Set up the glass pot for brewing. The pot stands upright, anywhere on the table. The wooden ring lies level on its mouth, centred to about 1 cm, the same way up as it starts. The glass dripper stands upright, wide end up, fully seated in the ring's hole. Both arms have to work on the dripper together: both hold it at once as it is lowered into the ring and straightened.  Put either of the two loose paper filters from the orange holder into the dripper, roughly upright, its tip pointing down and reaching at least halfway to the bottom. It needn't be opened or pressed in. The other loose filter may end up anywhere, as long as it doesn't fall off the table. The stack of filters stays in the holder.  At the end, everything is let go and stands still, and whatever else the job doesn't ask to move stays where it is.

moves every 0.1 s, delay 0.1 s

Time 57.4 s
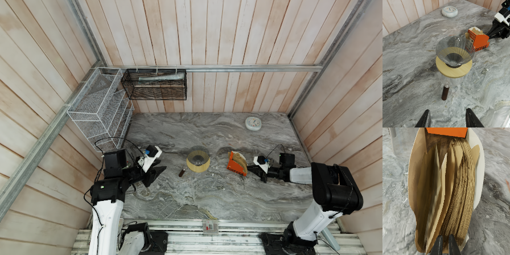C552 R567713345416540537540499592008 L467657324566551555564500423037

R508480493497500501500
R510478493497500501500
R510475495497500502500
R509472495497500502500
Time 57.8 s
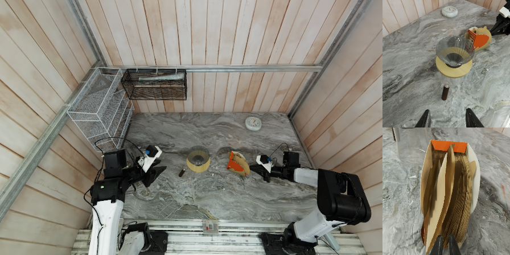C552 R569707344417541537540498592008 L467657324566551555564500423037

R509472493497499503500
R508472492497499503500
R508471492497499503500
R507471491497499504500
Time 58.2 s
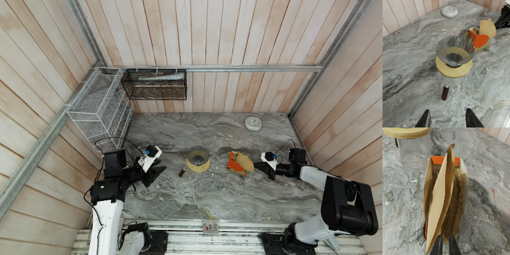C552 R573700343418542538541497591008 L467657324566551555564500423037

R507469492497498504500
R507470492497498504500
R507469491497498504500
R507469490497499504500
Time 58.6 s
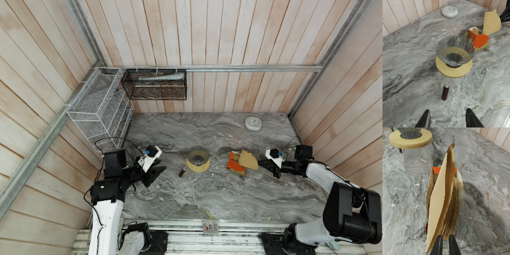C552 R575692342418543538540497591008 L467657324566551555564500423037

R505468490497499504500
R503467491497499504500
R495465492496500503500
R488464492496501502500
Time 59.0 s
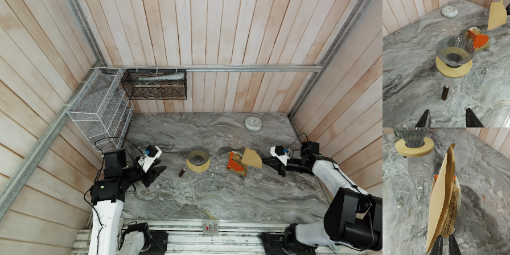C552 R577684341418543537540497592008 L467657324566551555564500423037

R474459494494503498500
R462456498493505494500
R454454503491507491500
R455454508491511489500
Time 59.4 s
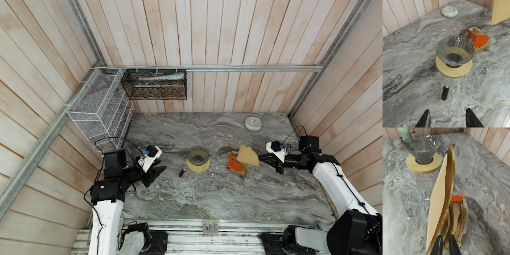C552 R567671338419546535538496593008 L467657324566551555564500423037

R457456512491514487500
R458458513491516486500
R457468513490517486500
R457481514489518485500
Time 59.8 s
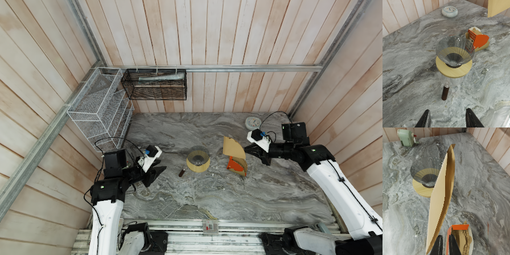C552 R547653339425556536539493592008 L467657324566551555564500423037

R457500514488518484500
R458509514489518484500
R458512514492517485500
R457511515494516486500
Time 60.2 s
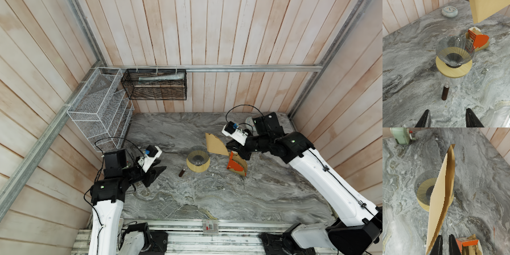C552 R528650340436569535544495590008 L467657324566551555564500423037

R458510515496515487500
R459508514497514488500
R470507513498513490500
R479506511499511491500
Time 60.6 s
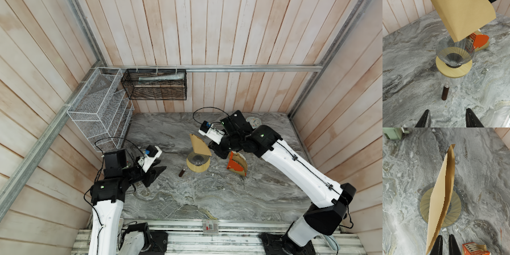C552 R511652342448577536550494586008 L467657324566551555564500423037

R494505510499509494500
R501503509500507496500
R504503508500505497500
R502501508501504498500
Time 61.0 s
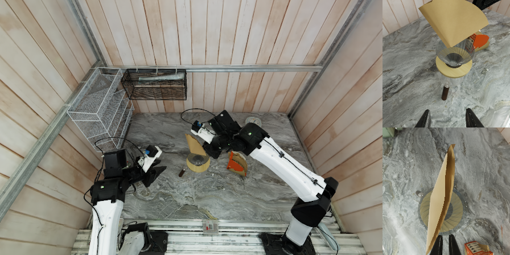C552 R508654343454581537554492584008 L467657324566551555564500423037

R500500508501504499500
R499500508501503500500
R499500507
R499501505
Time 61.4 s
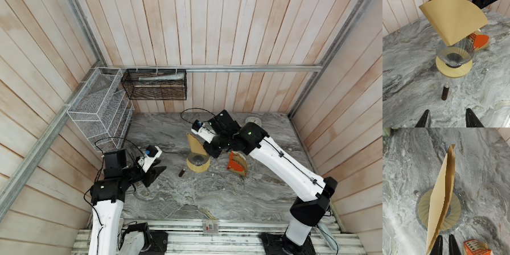C552 R508654344456581538556491583008 L467657324566551555564500423037

R499500504
R500500503
hold
hold
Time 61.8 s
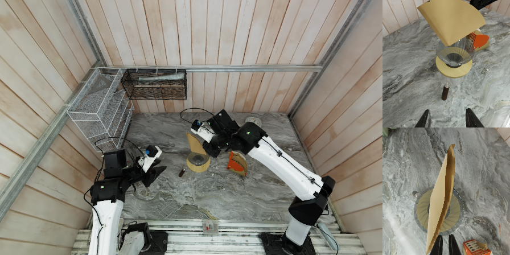C552 R508654345456581539556491582008 L467657324566551555564500423037

hold
R500504499500501497500
R500509497500502493500
R501518496499503486500
R501525491497503481500
R502523490497503483500
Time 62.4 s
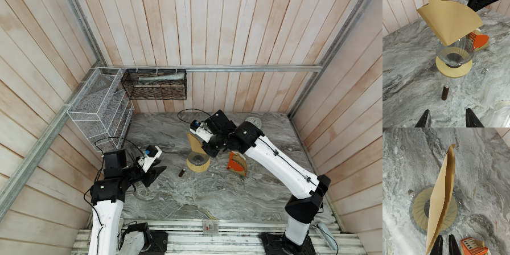C552 R507656346462583540558487581008 L467657324566551555564500423037

R507523490497503484500
R511520492497503486500
R509515494498503489500
R506514494498502490500
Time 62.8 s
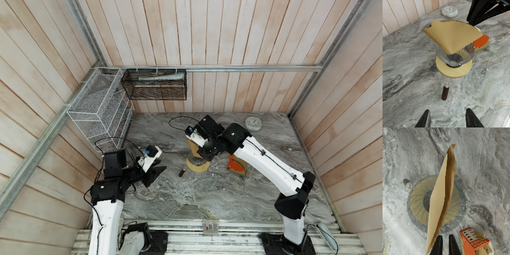C552 R507662344474589538557482580008 L467657324566551555564500423037

R505514493498501492500
R504513493498500493500
R504513494498500494500
R504515494497500494500
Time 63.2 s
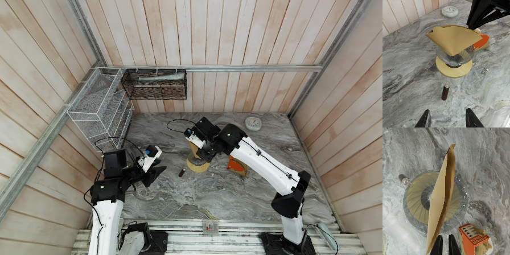C552 R507665344479590538558480579008 L467657324566551555564500423037

R503517493497500494500
R503517493497500494500
R504515493497500494500
R503513494497500495500
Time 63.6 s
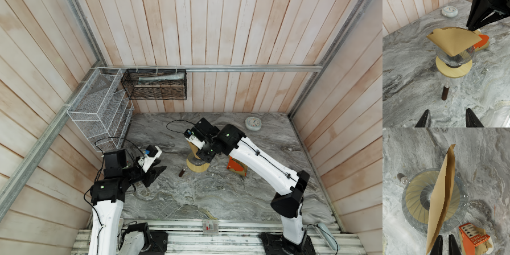C552 R507666344480590538558479579008 L467657324566551555564500423037

R503512494497500495500
R503511493497499495500
R504510493498499495500
R503508494498499496500
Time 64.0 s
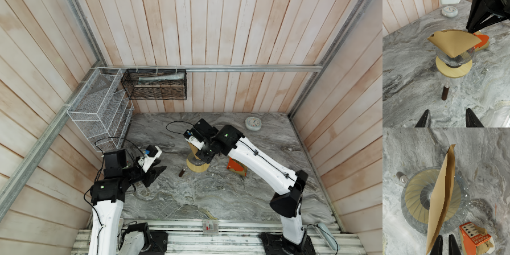C552 R507667344482591537558479579008 L467657324566551555564500423037

R503506496499500497500
R503504498
R502503499
hold
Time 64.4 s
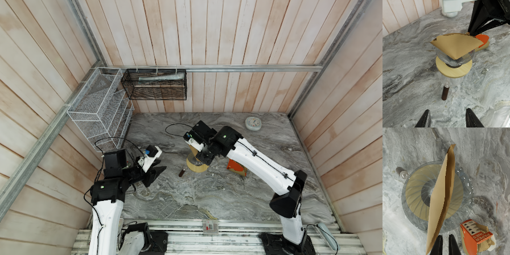C552 R508669342484592536557479579008 L467657324566551555564500423037

R500498500
R500498500
R499498500
R500498500
R500498500
R500498500
R500498500
R500498500
R500498500500500501540
R499497500500500501540
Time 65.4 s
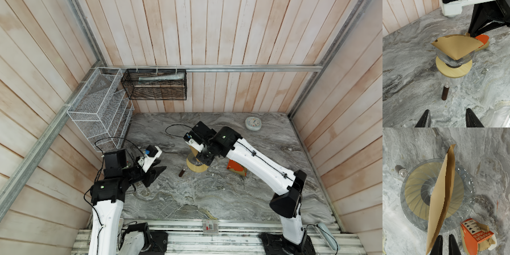C552 R508670342485592535557479579016 L467657324566551555564500423037

R499497500500500501525
R499497500
R499497500
R499497500
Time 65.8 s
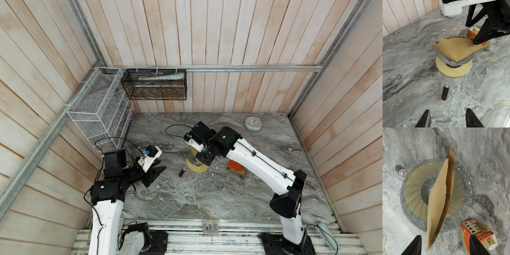C552 R508670342485592535557479579050 L467657324566551555564500423037

R499497500
R499497500
R503491496
R507486492
R516482490499499501540
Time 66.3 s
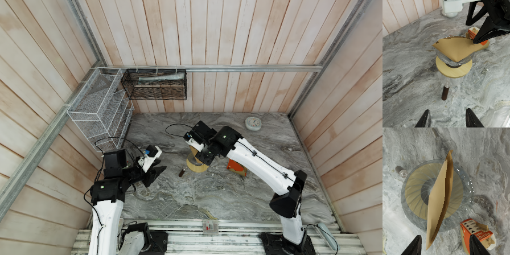C552 R508669342485592536557479579050 L467657324566551555564500423037

R524477490499498502540
R538480497498496504524
R549488505497495504500
R557500515495494504500
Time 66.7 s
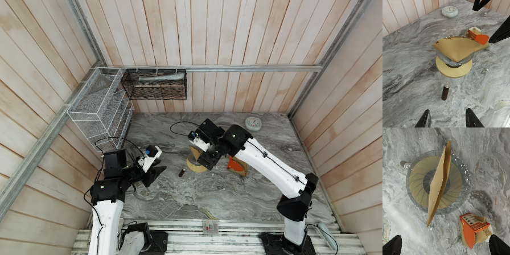C552 R515663339482592534557481580092 L467657324566551555564500423037

R554505521496492506500
R547514519496489508500
R543519517496487509500
R536525515497486510500
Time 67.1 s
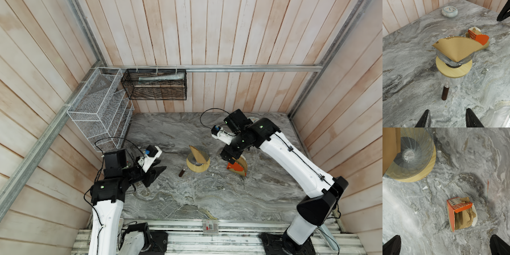C552 R537666345479594527557489581092 L467657324566551555564500423037

R530529514498485511500
R525533512498486510500
R522533511499486510500
R514526509500488509500
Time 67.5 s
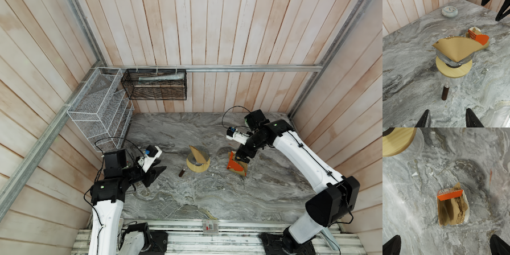C552 R552677349472594519553499585092 L467657324566551555564500423037

R509520507501489508500
R502511504502491507500
R497508501501493505500
R496506498500495504500
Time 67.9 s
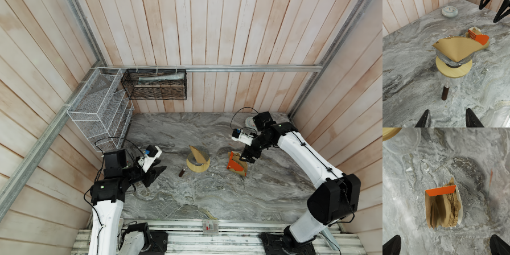C552 R556682351466592518548500588092 L467657324566551555564500423037

R497505497499496503500
R498506497498497503500
R498506496498497502500
R498506497498498502500
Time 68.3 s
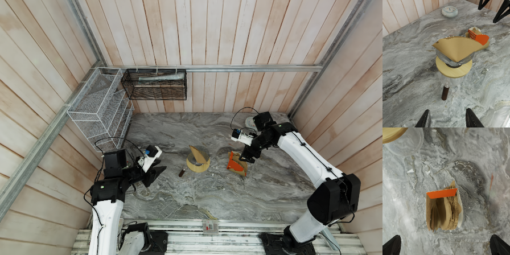C552 R555682351463591518545501589092 L467657324566551555564500423037

R499505498
R500503499
hold
hold
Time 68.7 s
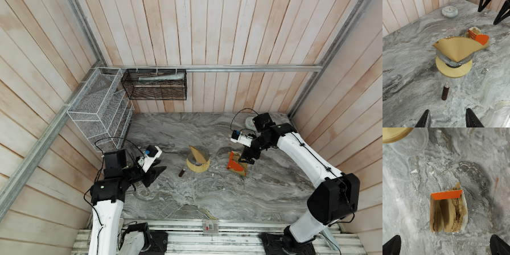C552 R555683351461591516543502590092 L467657324566551555564500423037

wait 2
R500513501
R498524502500500499500
R497537503
R495540507501500498500
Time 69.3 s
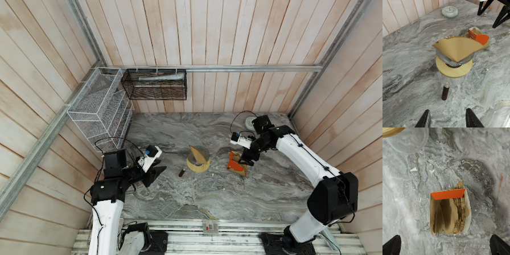C552 R555688350462591515543504590092 L467657324566551555564500423037

R495532510502501498500
R495528511503501498500
R495524510504501499500
R496518507503501498500
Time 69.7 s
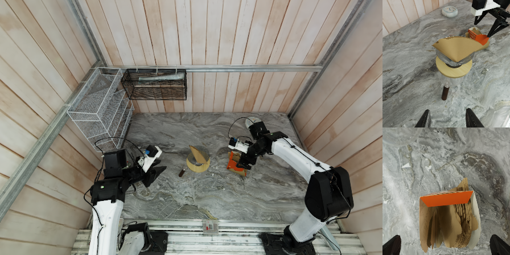C552 R554698351462591514543504590092 L467657324566551555564500423037

R496519506502501498500
R496517506502501498500
R497516505
R498512503
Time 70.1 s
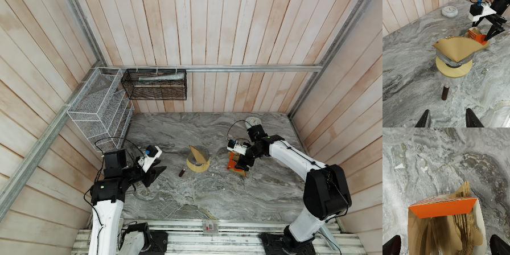C552 R553703352461591516543503590092 L467657324566551555564500423037

R498507503
R499505502500502498495
R499504501500502497495
R500505500500501497494
